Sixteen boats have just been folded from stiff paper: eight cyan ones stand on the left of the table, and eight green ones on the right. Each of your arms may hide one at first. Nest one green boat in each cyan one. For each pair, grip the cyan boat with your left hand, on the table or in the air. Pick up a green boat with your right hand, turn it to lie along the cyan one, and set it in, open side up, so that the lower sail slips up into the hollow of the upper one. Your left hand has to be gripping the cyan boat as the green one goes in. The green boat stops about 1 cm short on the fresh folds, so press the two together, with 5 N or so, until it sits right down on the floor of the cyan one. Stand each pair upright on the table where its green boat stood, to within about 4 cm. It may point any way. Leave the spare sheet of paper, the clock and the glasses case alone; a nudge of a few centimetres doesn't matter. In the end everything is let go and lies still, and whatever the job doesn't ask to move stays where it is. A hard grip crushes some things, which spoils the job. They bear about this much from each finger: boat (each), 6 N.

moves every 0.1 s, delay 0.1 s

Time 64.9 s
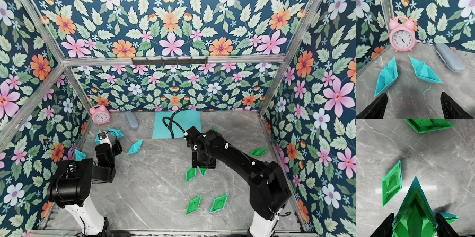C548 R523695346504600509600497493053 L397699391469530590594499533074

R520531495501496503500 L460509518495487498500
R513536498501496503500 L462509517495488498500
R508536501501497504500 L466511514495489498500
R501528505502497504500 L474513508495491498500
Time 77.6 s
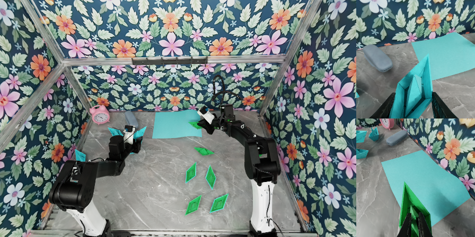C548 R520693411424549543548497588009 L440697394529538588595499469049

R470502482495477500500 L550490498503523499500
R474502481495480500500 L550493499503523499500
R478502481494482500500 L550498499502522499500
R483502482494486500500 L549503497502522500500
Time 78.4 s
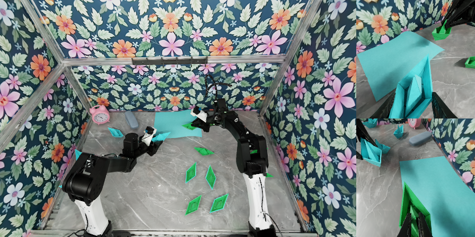C548 R511694410417551522524497597009 L469700390563537568574498432049

R473500488495496501500 L542515497503519499500
R461500489496496501500 L535519498504517498500
R458500492496497501500 L528518500505514498500
R463500495497499501500 L522512502505511498500
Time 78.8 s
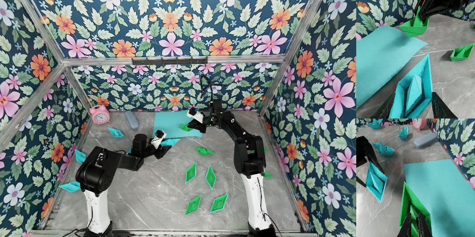C548 R504694408416551518520498598009 L480709388574539555561496421049

R471499498 L516505503506508497500
R477499500 L513500505507506497500
R480499501 L510499505506504497500
R482499500 L508500505505504498500
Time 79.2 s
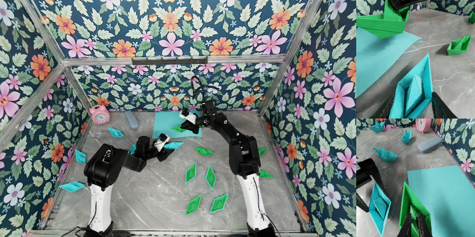C548 R496695407415550517519499598009 L483714387577539551556496418049

R483499499 L508498504505503498500
R485498498 L508497505505503498500
R487498498 L507498504505503498500
R488498498 L507501505504503498500
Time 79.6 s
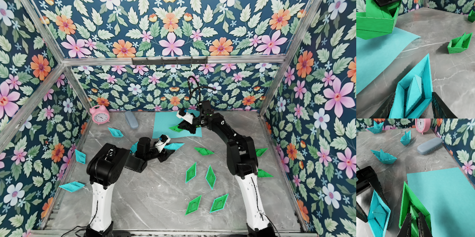C548 R492695408415550518520499598009 L484717387578538550555497417049

R488498498 L506502505504503498500
R489499498 L505501504503502498500
R490499497 L504501502502502499500
R492499497 L504501502
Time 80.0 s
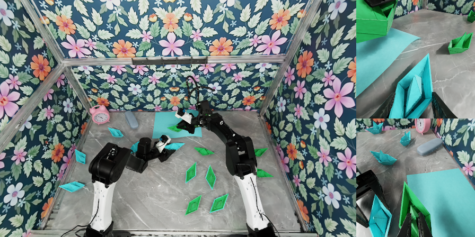C548 R491695408415550518520499598009 L485717388579536550555498416049

R493498497 L504501501
R493498497 L504501501
R493498497 L504501502
R494499497 L503501501
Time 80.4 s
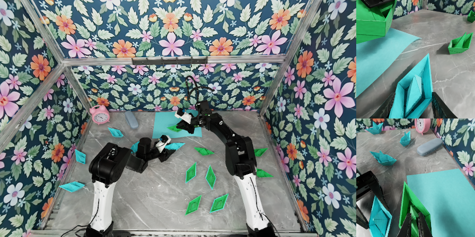C548 R490695408415550518520499598009 L485717388579536550554499416049

R497501497 L502501500
R500503497
R502503498
R502502499
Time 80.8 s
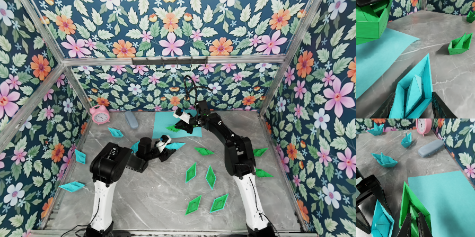C548 R489694408415550517520500598009 L486717388579535550554499416049

hold
hold
hold
hold
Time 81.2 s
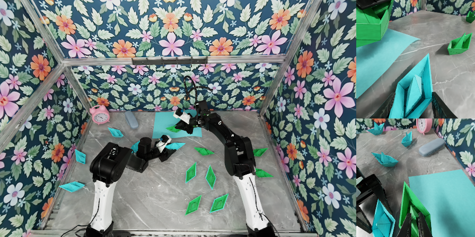C548 R489695407415551517520501598009 L486717388579535550553499415049

R500497490
R498493479
R497489470
R494470469505500502500
R491457476510499504500
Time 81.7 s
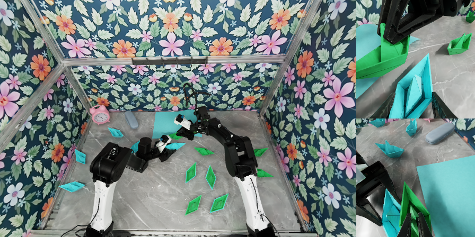C548 R490702399417555512521509597009 L486717388579535550553499415049

R492458480511500504500
R494469484509499504500
R495480485507498503500
R496486489506497503500
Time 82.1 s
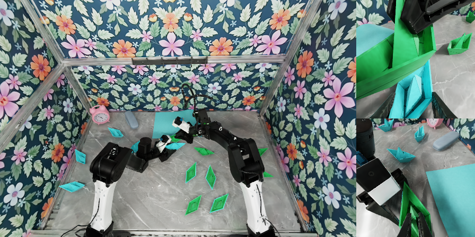C548 R488697392416553514520506598009 L486717388579535550553499415049

R496487492506497503500
R496485495506496503500
R496485496507495503500
R496486497507495503500
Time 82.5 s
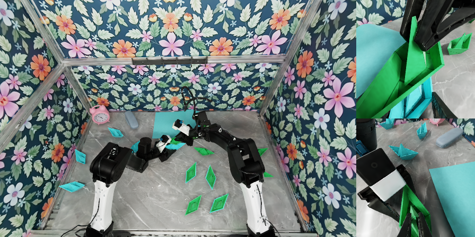C548 R488699390417554513519506598009 L486717388580535550553499415049

R496489497506495503500
R496490497505496503500
R496492497505496503500
R496493497504497503500
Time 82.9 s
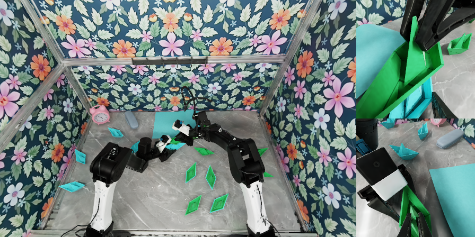C548 R488699390416554513518504598009 L486717388580535550553499415049

R496494497504497503500
R496495496503497503500
R496496495503497503500
R497497495503497503500
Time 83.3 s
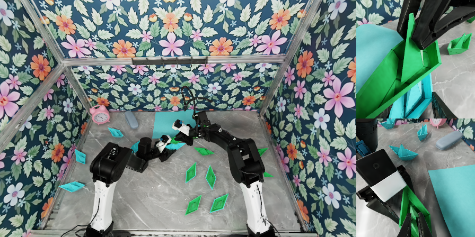C548 R488699391416553513517503598009 L486717388580535550553499415049

R497497495502497503500
R496497496502497503500
R496498496502497503500
R496501496502497503500
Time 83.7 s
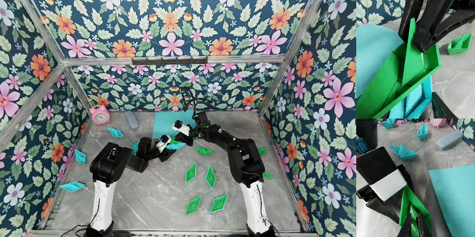C548 R488699391416553513517502598009 L486717388580535550553499415049

R497503495502497502500
R497508495501497502500
R497511495501497502500
R497514495501497502500
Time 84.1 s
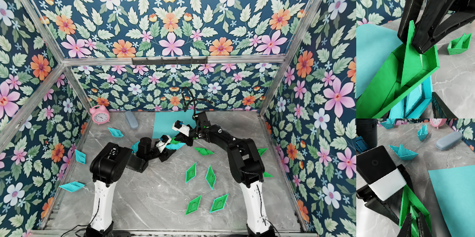C548 R488700391416552514517502598009 L486717388580535550553499415049

R497515495501497502500
R496514496502497502500
R496514496502497502500
R496514497503497502500
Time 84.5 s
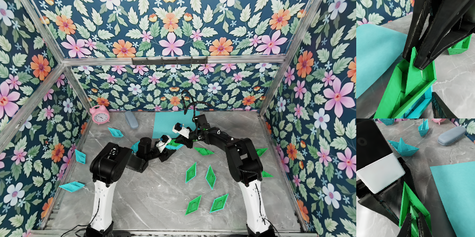C548 R488705390416552513517503599009 L486717388580535550553499415049

R497516497503498502500
R498517498503498502500
R499518499503499501500
R503527496498500496500
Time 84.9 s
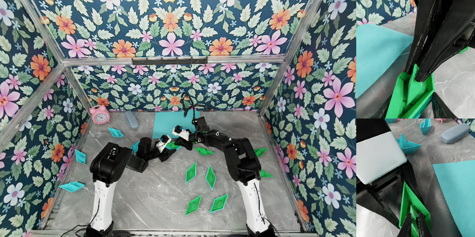C548 R487709389415551512515503599009 L486717388580535550553499415049

R508539493494502490500
R509538492493502489500
R512544489490503485500
R515555486487504482500
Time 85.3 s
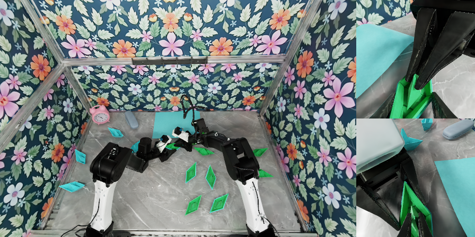C548 R487712389415552510515504599009 L486717388580535550553499415049

R516555486487504482500
R516554485489504483500
R516554485490505484500
R515554486491505484500
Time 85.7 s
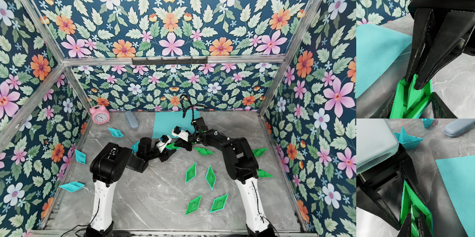C548 R487712389416554508514507599009 L486717388580535550553499415049

R511537490496503490500
R506521494501502496500
R503510497504501500500
R500500500506500503500
R500500500504500502500
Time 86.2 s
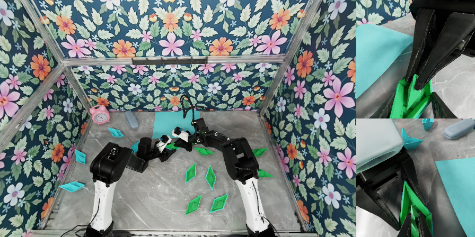C548 R487712389415551510514504599009 L486717388580535550553499415049

R501501500503501501500
R502501500
R502501500
R502502500
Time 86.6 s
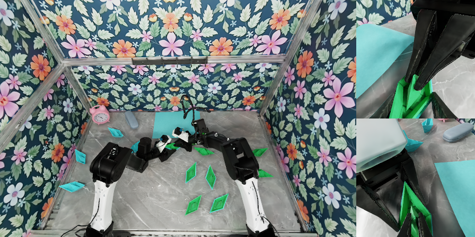C548 R486712389414550511514503599009 L486717388579535550553499415049

R502501500
R502501499
R502501499
R502501499
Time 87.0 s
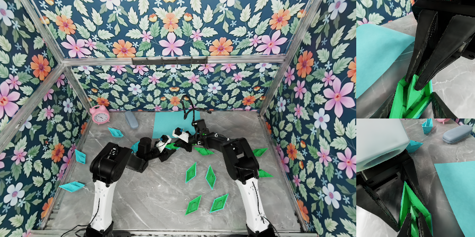C548 R486712389413549511514501599009 L486717388579535550553499415049

R502501499
R502501499
R502501499
R502501499
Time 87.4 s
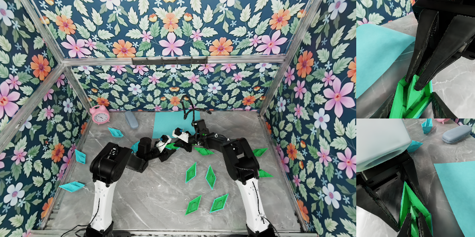C548 R486712389414549512514500599009 L486717388579535550553499415049

R502501499
R502492499499500499540 L499500499500500500525
R501483499499500499540 L498499499500500500525
R499480499500498501540 L486492492501500499514
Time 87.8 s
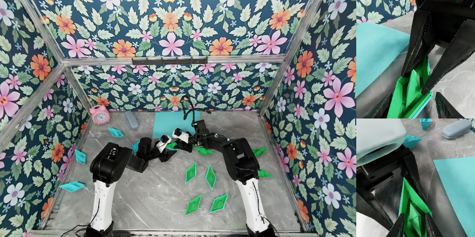C548 R487714389416553513516502599037 L486718388579536549553498415067

R496477501502497504528 L475483487
R493476505503498497518 L474466489504498499500
R491474507504499490505 L475447501506495498500
R490473508503500484500 L476440508508491498500
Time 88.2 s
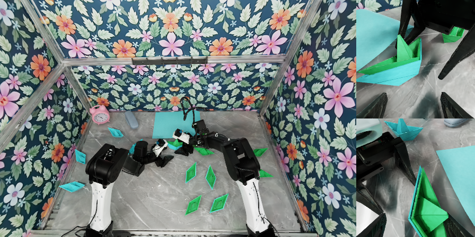C548 R489715387419557511518506598075 L481721382579540547553493416074

R489478504501500481500 L473442509509488498500
R491492500499500479500 L464455508506483499500
R494505499497501480500 L461466509504481500500
R497518497495501483500 L465472510504483500500
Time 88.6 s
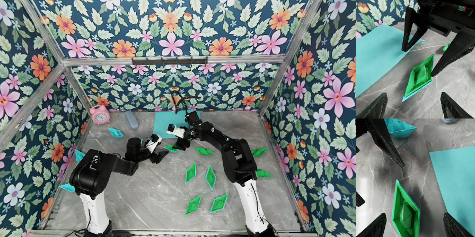C548 R487707391434574515521498598075 L473706382574538556562496421074

R499527495494500489500 L469474510505485499500
R498525496495499495500 L473476510505486499500
R495516500 L475476509506487499500
R490509502501498503500 L478475510507489499500
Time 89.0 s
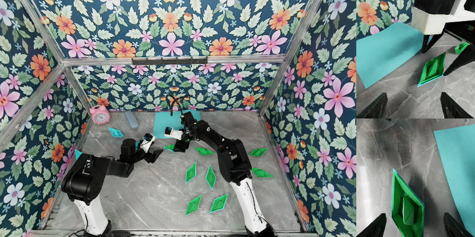C548 R489714389447584512523501597075 L465705383566540564571496429074

R489507503501497504500 L480474510507490499500
R488507503501497505500 L483475510507491499500
R487508503501497505500 L484476508507492499500
R487509503501497505500 L484476508507492499500
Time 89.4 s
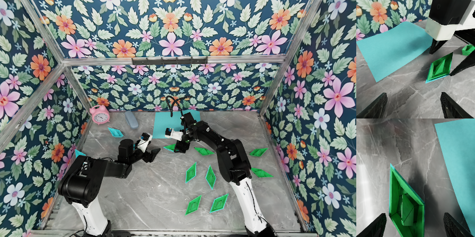C548 R489716389449585512524501597075 L461704383561540568575496434074

R487511503501497506500 L482477508507492499500
R487510503501497506500 L484476508508492499500
R486508503501497506500 L487476508508494499500
R486505504502497506500 L491476508508495498500
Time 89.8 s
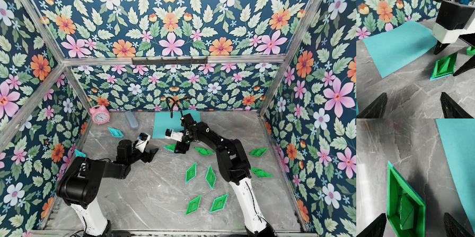C548 R490718389449585512524501597075 L459704383558541570578496437074

R486503504502497506500 L492475508508496498500
R486503503502497506500 L492475508508496498500
R486502503501497506500 L492475508509496499500
R487502501501497506500 L494477508508497499500
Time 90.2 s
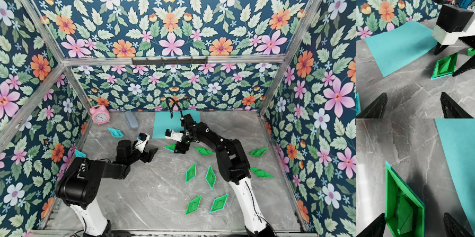C548 R489719390449585513524500597075 L458703384557540571579496439074

R489500500500497505500 L497484506506498499500
R492496501501498504500 L499493503503499499500
R496495501 L499498501
R498495502
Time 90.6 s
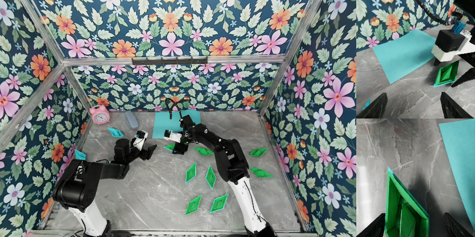C548 R487720390445583511522501598075 L457698385557535575580499440074

R500496501
R500497501
R500497501
R501497501
R501498501
R501498501
R501498501
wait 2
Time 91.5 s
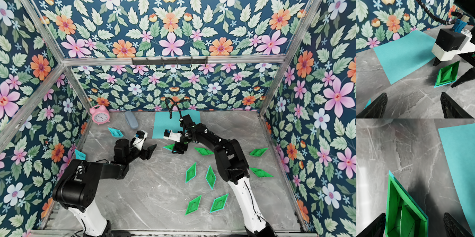C548 R486719390444582512521501598075 L457698385556534575580499440074

hold
hold
R501499500500500499472 L489501501500495501500
R501499500500500499472 L477501501500489501500
R501500500500500500485 L464500502500483500500
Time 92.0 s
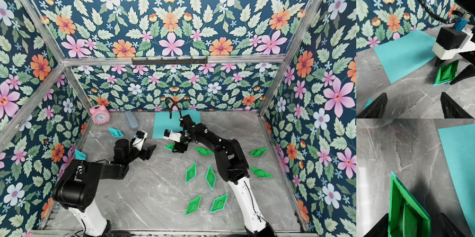C548 R486719390444582512521501598056 L455699385555535576581499442074

L457495504501480500500
R502497499 L454493506503478500500
R502492500 L453495506503477500500
R510481502499505500500 L460503505503480500500
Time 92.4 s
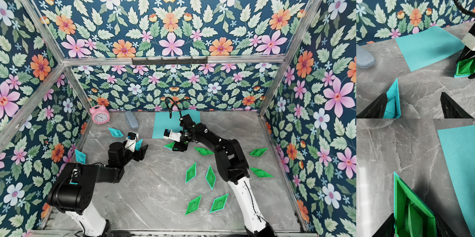C548 R486719390444582512521501598049 L442700385539537584591499459074

R517469505500509500500 L466508505503483500500
R527463510501516500500 L479510505503489500500
R536461513501521501500 L488515504501493500500
R545469517501525501500 L495510502501497500500
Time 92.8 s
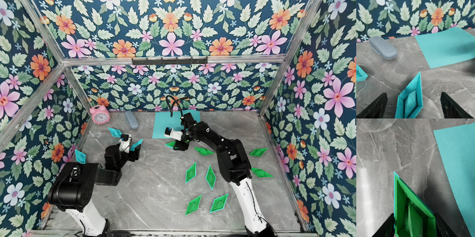C548 R489713390446583514527501596049 L433703386525536590597499474074

R547478520501527501500 L498504502
R547486520501529501500 L499501502
R545488520502529501500 L499502502
R545487521503529501500 L499504501
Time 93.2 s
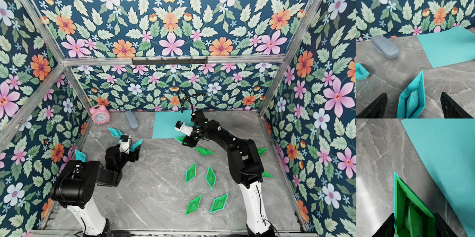C548 R503709393452584525550503587049 L432704386523535591597500475074

R545485524504529502500 L499505501
R546486524504530502500 L499504501
R547488523504530502500 L499502501
R547490522504530501500
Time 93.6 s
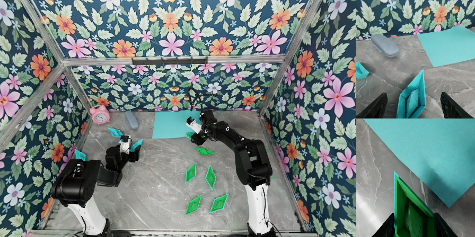C548 R517708397461584536571503571049 L432705387523535591597500476074

R548491522505530501500
R548492522505530501500
R549494521505530501500
R548497521505529501500
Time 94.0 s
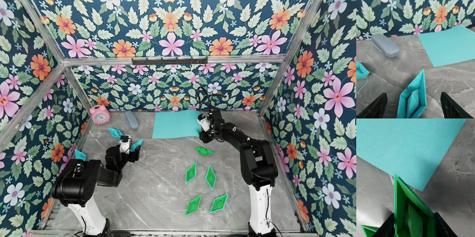C548 R530710402473585545587502549049 L432705387523535591597500476074

R545500519505528501500
R534498516505521501500
R527503513505518501500
R522508511504515500500
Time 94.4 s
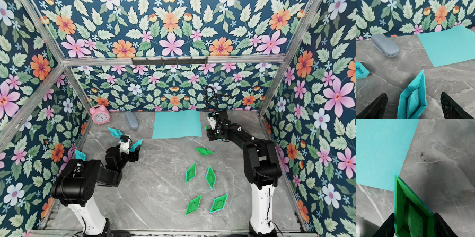C548 R542711406483584551596501529049 L432705387523535591597500476074

R521512509503513500500
R520514509503512500500
R517514507502509500500
R513517505501507500500
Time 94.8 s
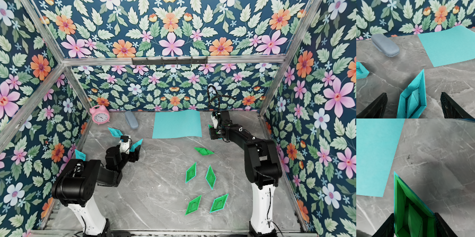C548 R546712408488583555598501520049 L432705387523535591597500476074

R510518504501506500500
R510518503501506500500
R510519503501506500500
R510519503501505500500
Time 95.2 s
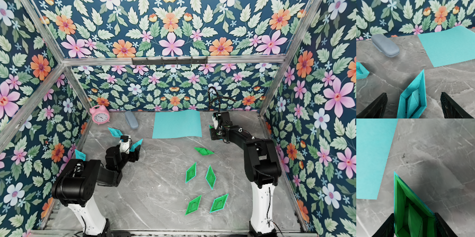C548 R547714408489583555598501518049 L432705387523535591597500476074

R510518503501505499500
R510515503501505499500
R509512503501505499500
R509510503501504500500
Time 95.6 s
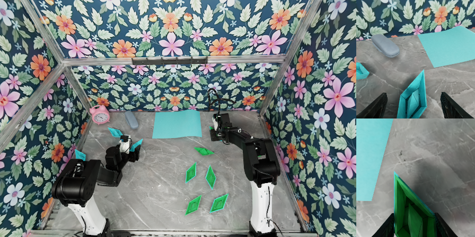C548 R547717408490583555599501517049 L432705387523535591597500476074

R509509502501504500500
R508510502500504500500
R508510501500504500500
R507509501500503500500
